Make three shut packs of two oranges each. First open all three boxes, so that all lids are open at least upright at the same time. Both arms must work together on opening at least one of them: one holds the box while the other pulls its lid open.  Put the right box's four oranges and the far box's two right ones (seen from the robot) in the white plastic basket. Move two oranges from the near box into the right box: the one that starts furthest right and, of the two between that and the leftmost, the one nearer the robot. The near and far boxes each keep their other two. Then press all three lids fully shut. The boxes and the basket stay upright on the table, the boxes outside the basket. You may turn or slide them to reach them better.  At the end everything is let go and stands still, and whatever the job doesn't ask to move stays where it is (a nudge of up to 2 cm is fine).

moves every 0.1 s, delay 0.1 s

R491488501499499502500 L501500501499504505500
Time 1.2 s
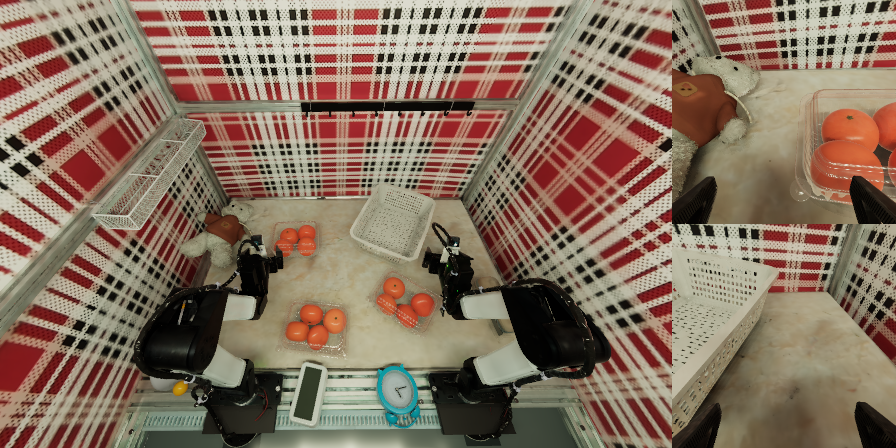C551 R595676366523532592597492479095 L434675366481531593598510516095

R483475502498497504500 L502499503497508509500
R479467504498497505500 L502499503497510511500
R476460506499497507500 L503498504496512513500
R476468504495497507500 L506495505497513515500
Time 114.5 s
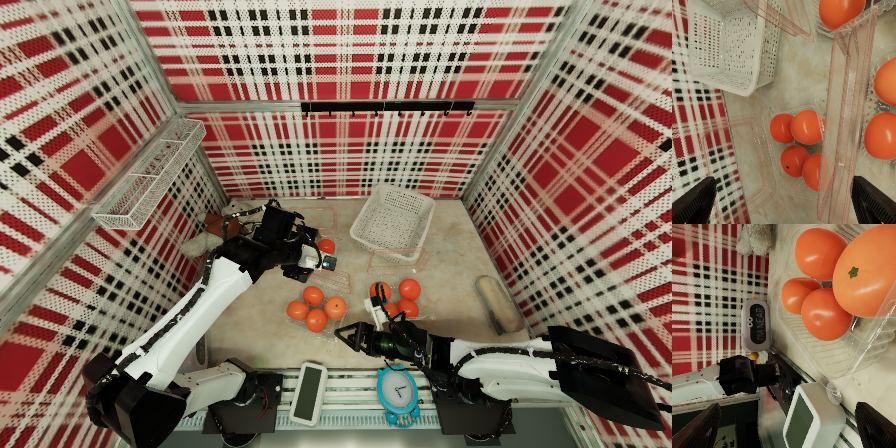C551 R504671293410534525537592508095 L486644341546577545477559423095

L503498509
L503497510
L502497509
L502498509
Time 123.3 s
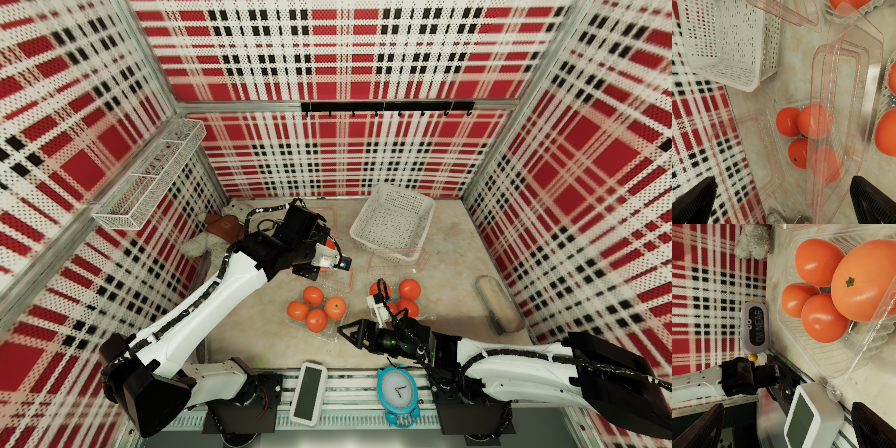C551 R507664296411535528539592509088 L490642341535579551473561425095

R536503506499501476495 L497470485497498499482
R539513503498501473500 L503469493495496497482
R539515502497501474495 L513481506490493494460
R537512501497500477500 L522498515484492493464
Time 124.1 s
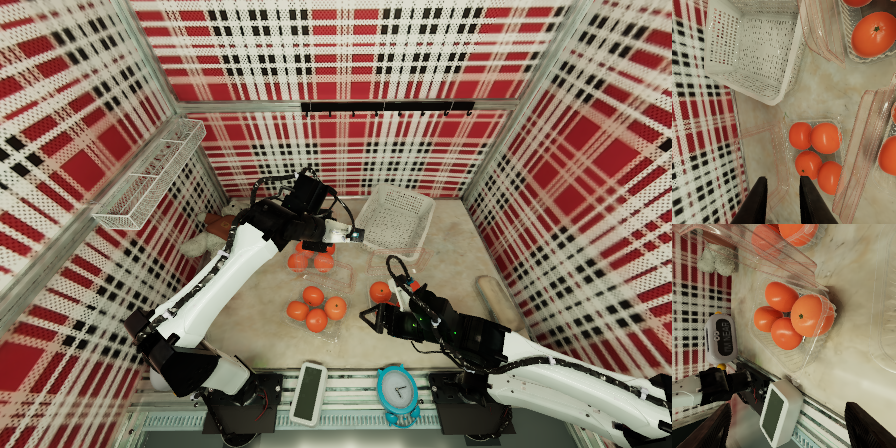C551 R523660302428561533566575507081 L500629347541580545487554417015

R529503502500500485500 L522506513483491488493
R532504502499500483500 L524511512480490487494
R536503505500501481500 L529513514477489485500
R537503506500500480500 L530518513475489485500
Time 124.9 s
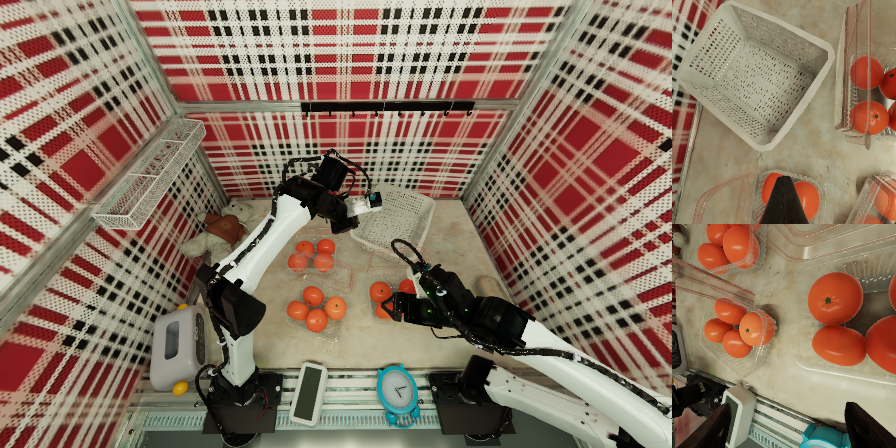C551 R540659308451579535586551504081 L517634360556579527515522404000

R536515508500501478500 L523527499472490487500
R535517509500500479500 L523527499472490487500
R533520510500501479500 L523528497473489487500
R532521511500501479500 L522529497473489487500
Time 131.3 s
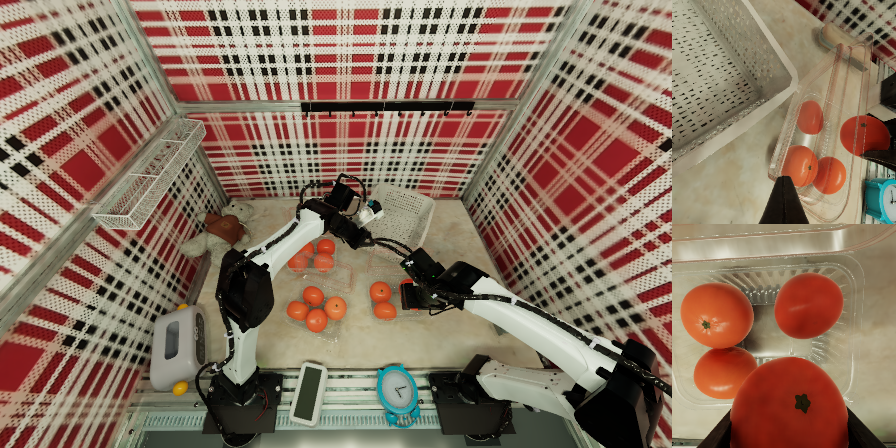C551 R558672317498597524600502500063 L530653354573568499535461415000

R502495503
R501497503
R500497502
R500498502
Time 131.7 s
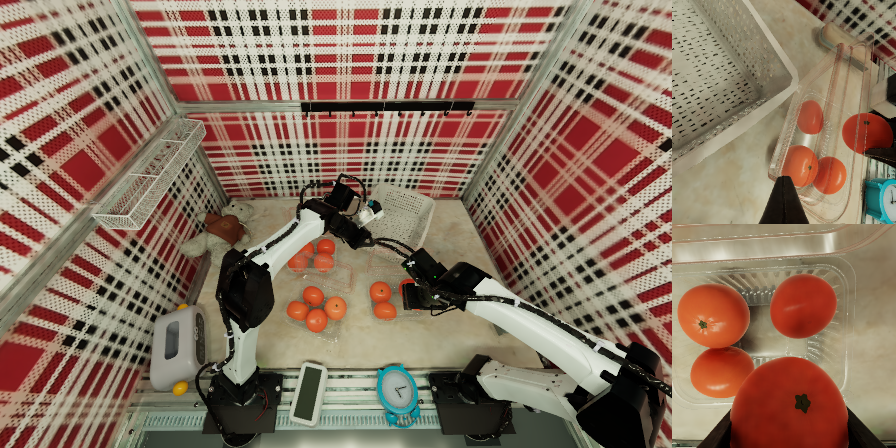C551 R559671318499597525600501500063 L530654354573568499535461415000

R499498502
hold
hold
hold
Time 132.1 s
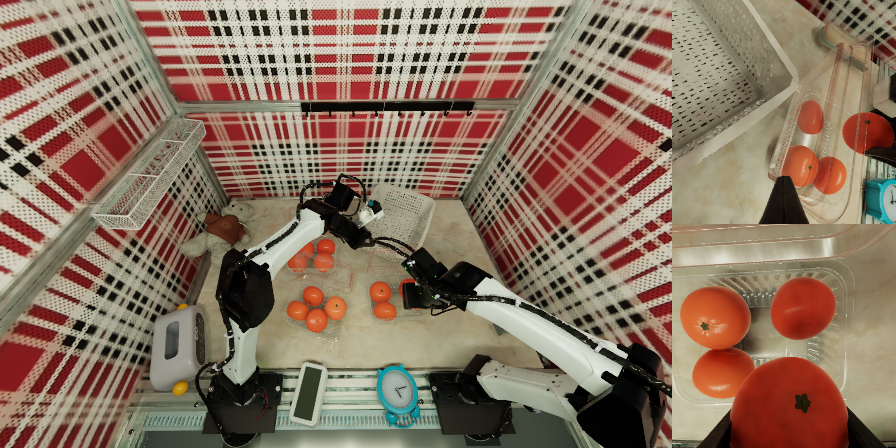C551 R558671318499597526600501500063 L530654354573568499535461415000

hold
R502476502503500501500
R504452504505500501500
R506432507507500501500
R510428506507500500500
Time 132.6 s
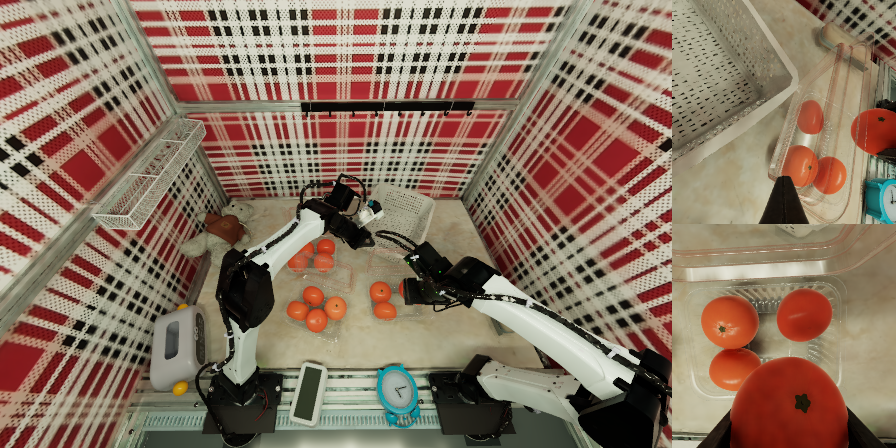C551 R557661320496595531600504501063 L530654354573568499535461415000

R514435507504501498500
R514440509503500497500
R511446518503500497500
R508450525503499497500
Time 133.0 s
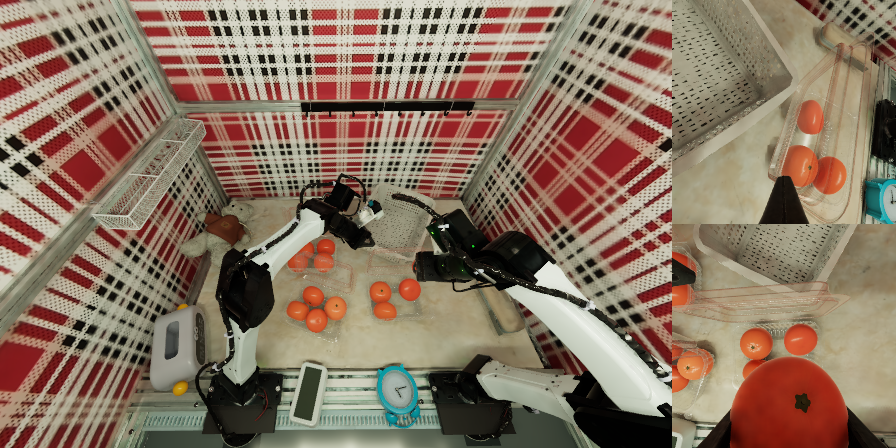C551 R559634326492590543600508500063 L530654354573568499535461415000

R505465530502499497500
R502478534502498498500
R500488534501497499500
R498494527500497500500
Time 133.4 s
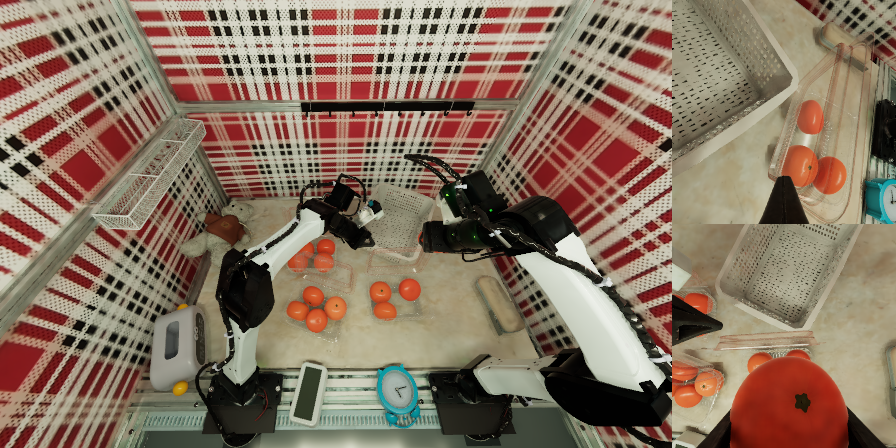C551 R561619337493586550600508500063 L530654354573568499535461415000

R493500531500496502500
R491507535500496503500
R489510544501496504500
R488509539502497505500
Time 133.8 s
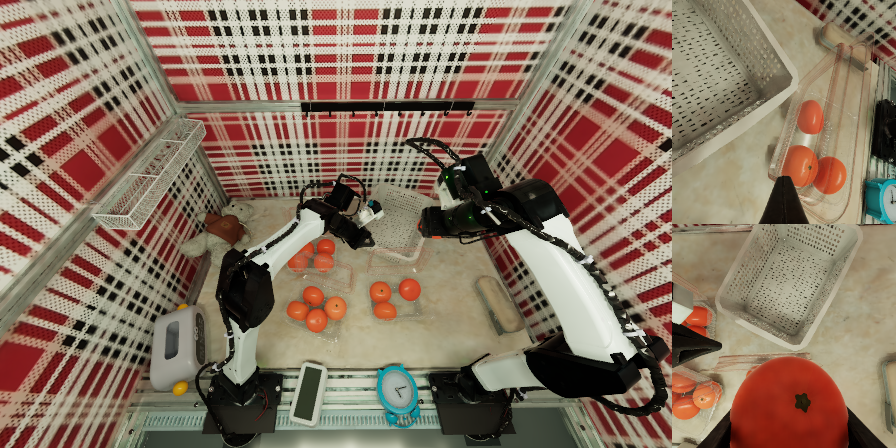C551 R561618346493586550600507501063 L530654354573568499535461415000

R487512539502496506500
R487514540503496506500
R487519546503497507500
R487517540502497506500
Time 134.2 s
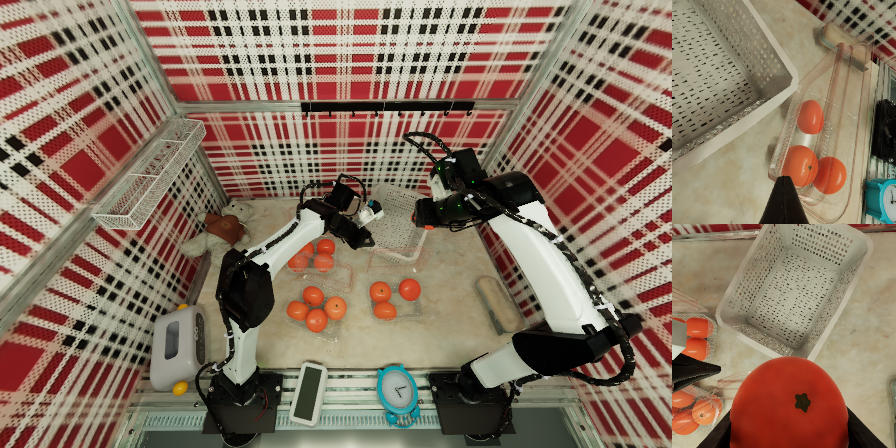C551 R560622356490586551600510502063 L530654354573568499535461415000

R487522539502497506500
R488526539502497506500
R488530542501497506500
R489529535500497505500
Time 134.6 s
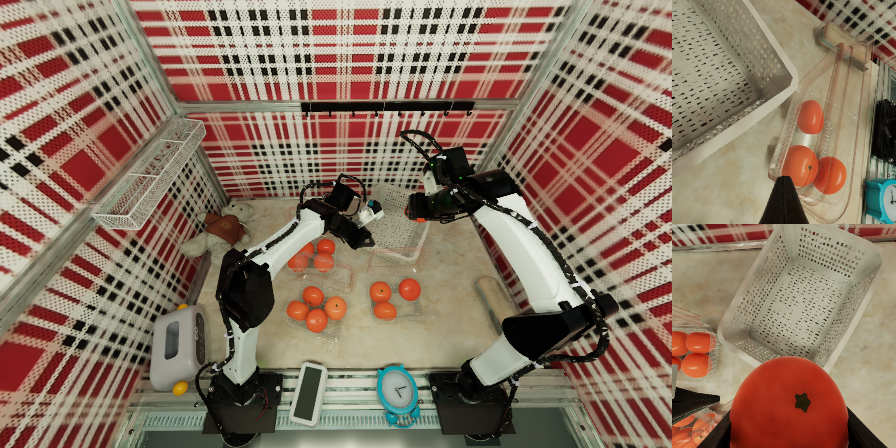C551 R559627366487584552599513504063 L530654354573568499535461415000

R489533535500497505500
R489534534500497506500
R490538538500497506500
R491534532499497505500
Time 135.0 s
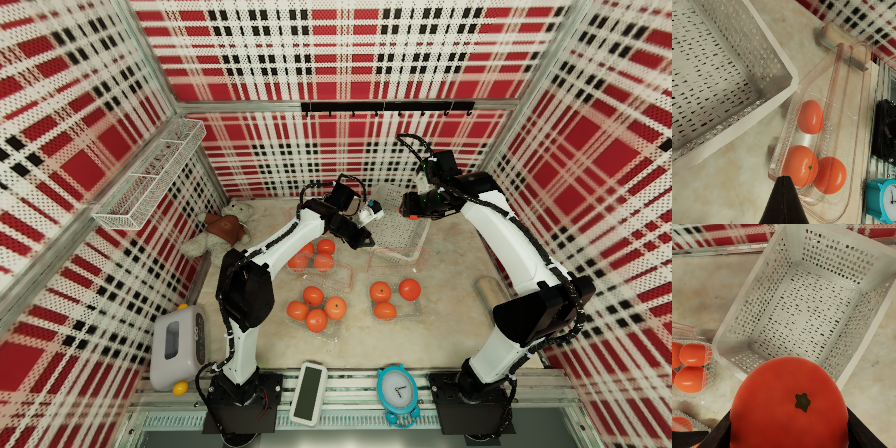C551 R557636376484584552599516504063 L530654354573568499535461415000

R491537531499497505500
R490537531500497506500
R491542534500497506500
R492538528499497505500
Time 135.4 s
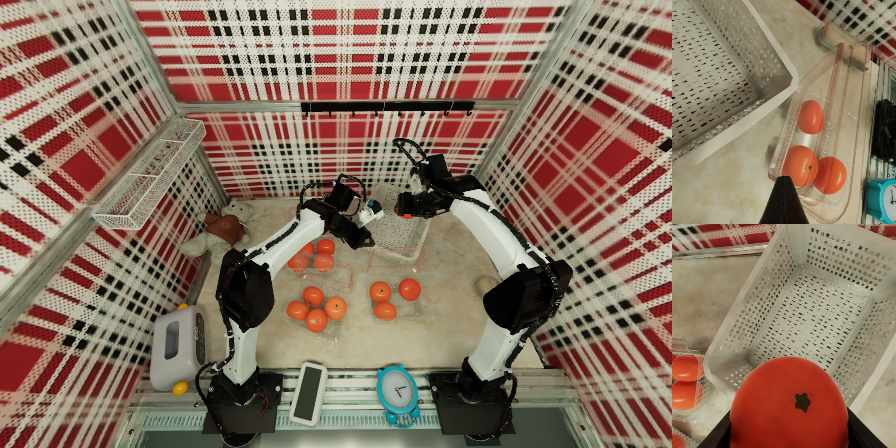C551 R556643383482584551598518505063 L530654354573568499535461415000

R492540528499497505500
R491540528499497506500
R491545531499497506500
R493540525498498505500
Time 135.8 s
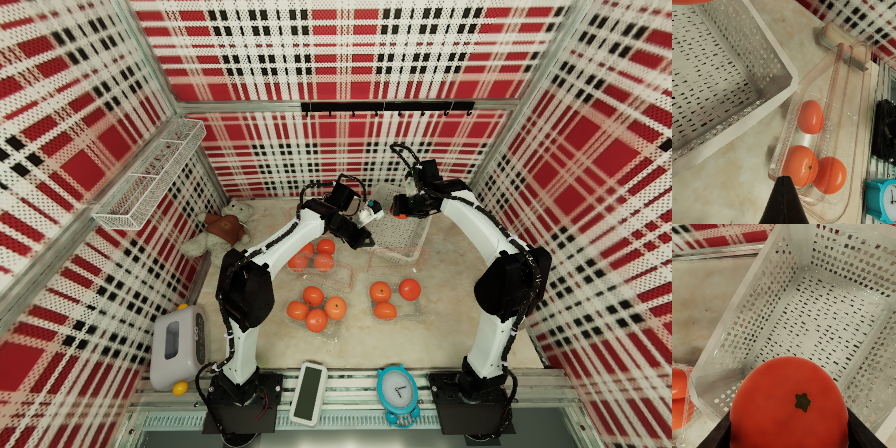C551 R555655392479584549598521506063 L530654354573568499535461415000

R493540525499498505500
R493538526500498506500
R493540530501498506500
R494535525500498505500
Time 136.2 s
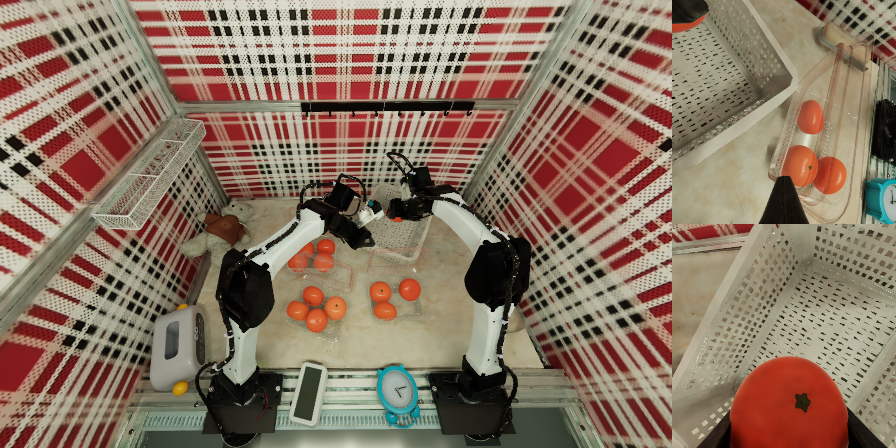C551 R555665397477585547597523506063 L530654354573568499535461415000

R493535523500498505500
R491530521501497505500
R491529521502497505500
R492530519501498505500
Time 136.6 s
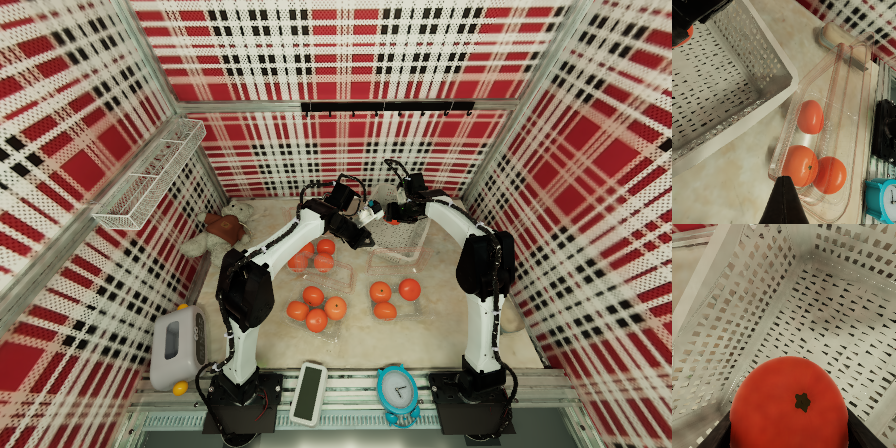C551 R554675402476586546597524506063 L530654354573568499535461415000

R493525515501498504500
R493521512501498504500
R492518509502499504500
R492517507501499504500
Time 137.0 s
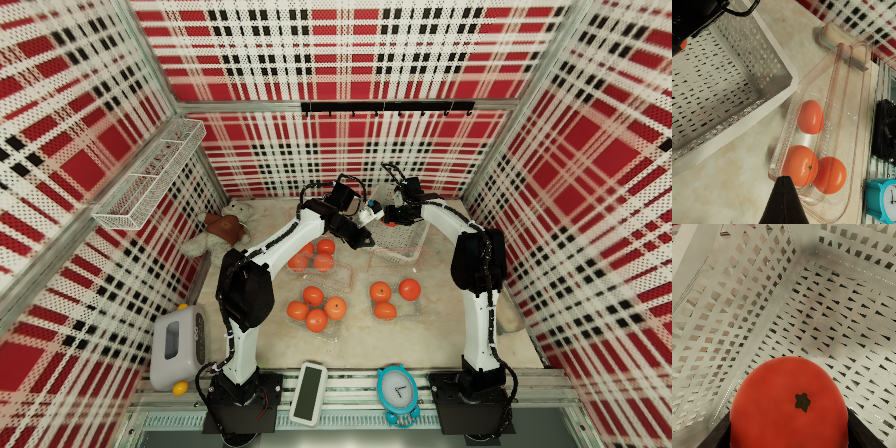C551 R554681405475586545597525507063 L530654354573568499535461415000

R492520505500499503500
R492525502499499503500
R492527500498499503500
R493528499498499503521
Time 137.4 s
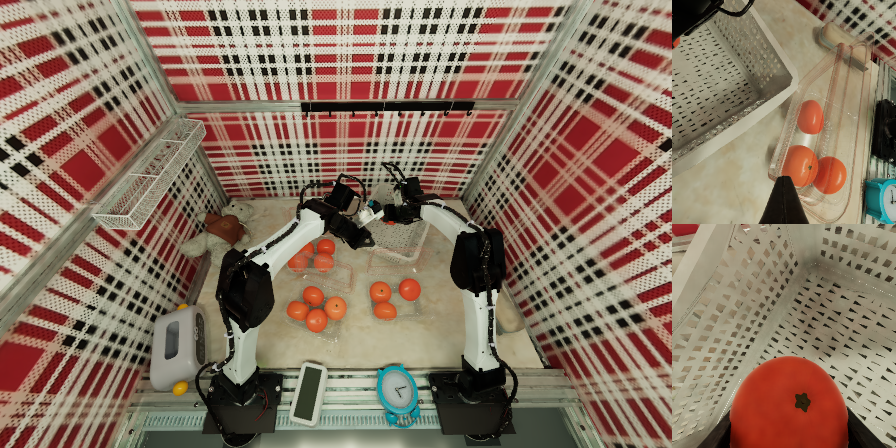C551 R553681407474584548596525507063 L530654354573568499535461415000

R493527499497499503521
R493525498497499503513
R493523498497499503500
R494521497497499503500
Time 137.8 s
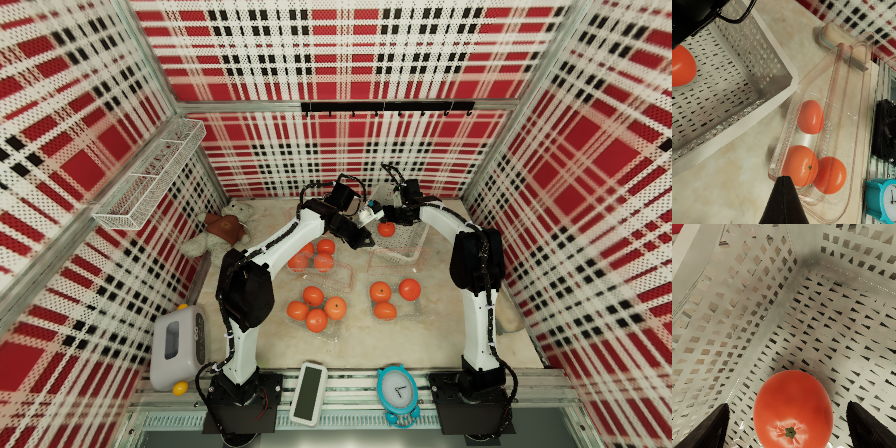C551 R553682407474584548596525507083 L530654354573568499535461415000

R494521497497499503500
R494521497497499502500
R494521497497499503500
R494519497497499502500
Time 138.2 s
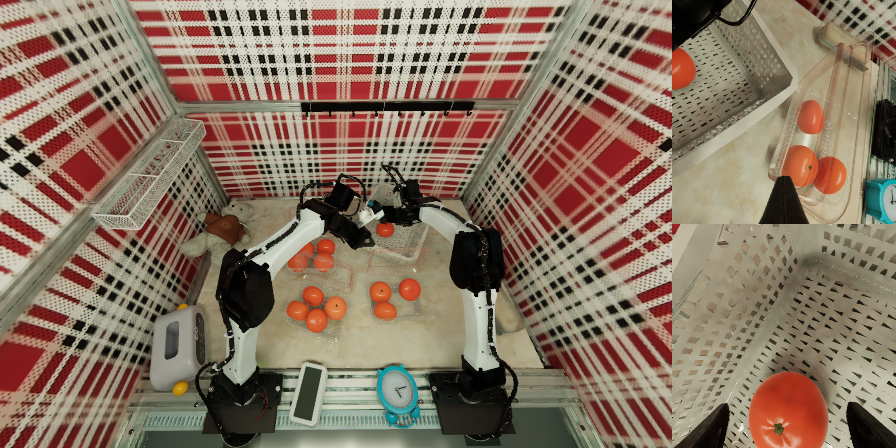C551 R553684407474584548596526508083 L530654354573568499535461415000

R495513497497499502500
R496504499
R497498500
R498496501
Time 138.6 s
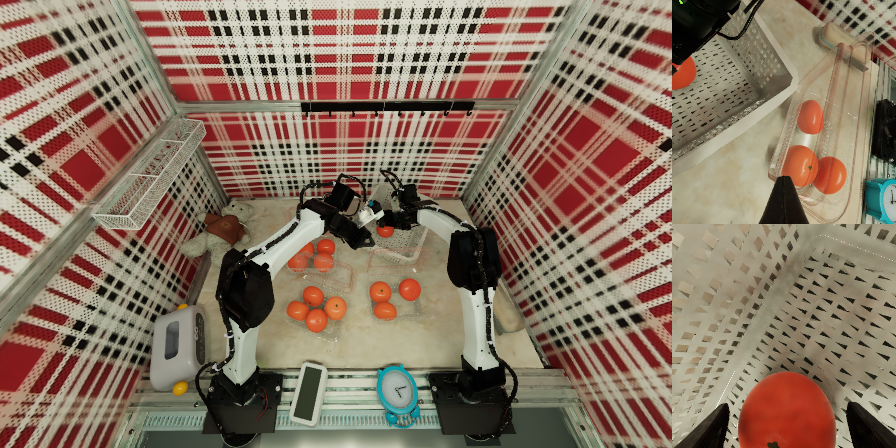C551 R552689406472585545596527508083 L530654354573568499535461415000

R499496501
R500497501
R500496501
R500497501
R500497501
R500497501
R500497501
R500497501
R501497501
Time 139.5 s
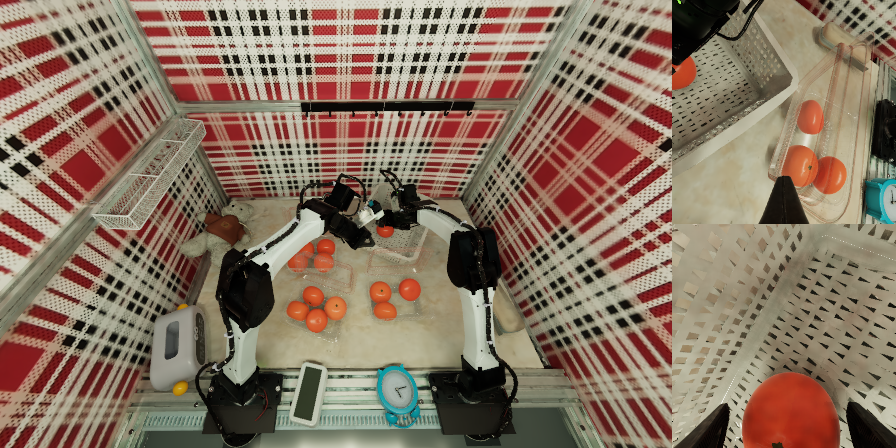C551 R551688407472584545596528508083 L530654354573568499535461415000

hold
hold
hold
hold
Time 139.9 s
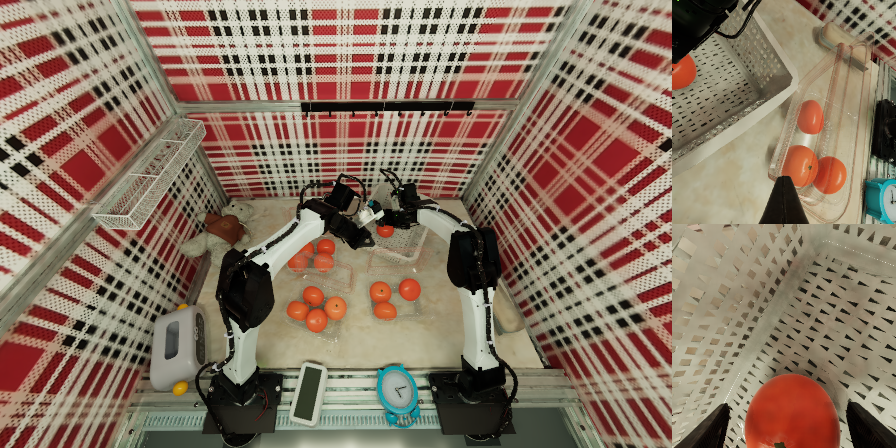C551 R551688407471584546596528508083 L530654354573568499535461415000

hold
hold
hold
R504485500
R508471500
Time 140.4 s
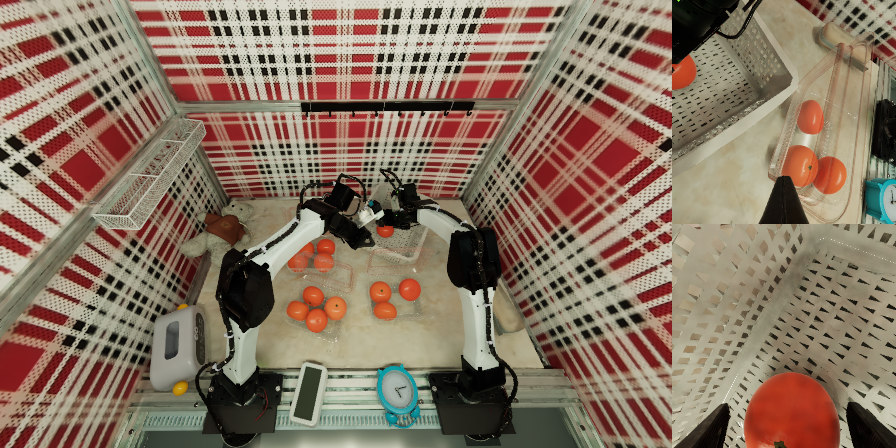C551 R551688407472585545596528508083 L530654354573568499535461415000

R511459500
R510452493503500500500
R510448486503500500500
R509444481504499501500
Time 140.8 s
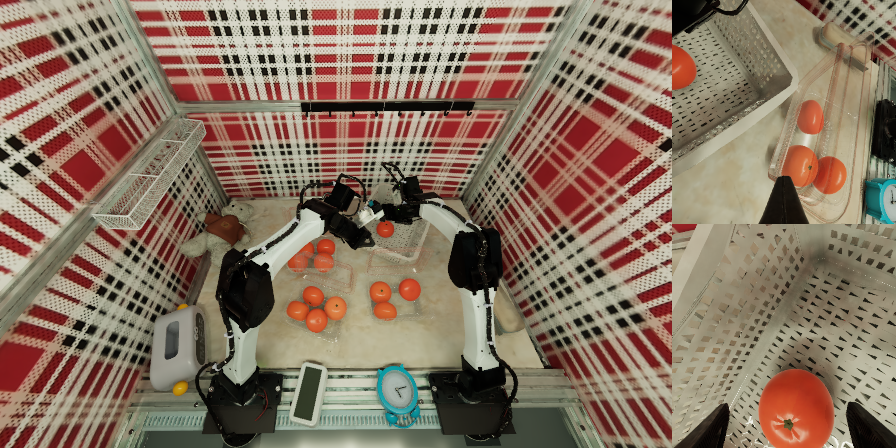C551 R552678406472584546596528507083 L530654354573568499535461415000

R507455484504499501500
R506460482503499500500
R506464478502499500500
R507463474501499500500
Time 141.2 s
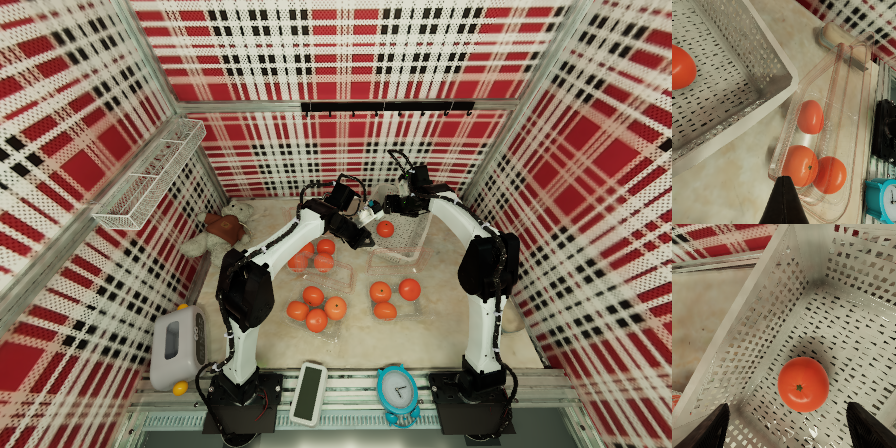C551 R553663403471582550595529509083 L530654354573568499535461415000

R506467478
R504463478503499500496
R503463476503499500500
R503460473503499500500
